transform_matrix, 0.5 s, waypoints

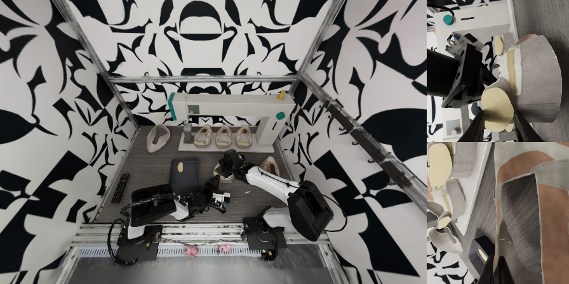R 314 -124 106, 60 29 -75, -67 -32 -66, 5. L 225 -89 106, 81 -58 -4, 3 12 -99, 32. Camera -71 -41 802, 62 -5 -78, -7 -100 1
right matrix: 0.437 -0.674 0.596 0.314 -0.900 -0.323 0.294 -0.124 -0.005 -0.664 -0.747 0.106; gripper: 0.005
left matrix: -0.585 0.034 0.810 0.225 -0.802 0.123 -0.584 -0.089 -0.119 -0.992 -0.044 0.106; gripper: 0.032

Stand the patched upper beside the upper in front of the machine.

right matrix: 0.506 -0.709 0.492 0.289 -0.858 -0.358 0.367 -0.108 -0.084 -0.608 -0.790 0.095; gripper: 0.000
left matrix: -0.536 -0.060 0.842 0.244 -0.844 0.055 -0.533 -0.081 -0.014 -0.997 -0.080 0.095; gripper: 0.021
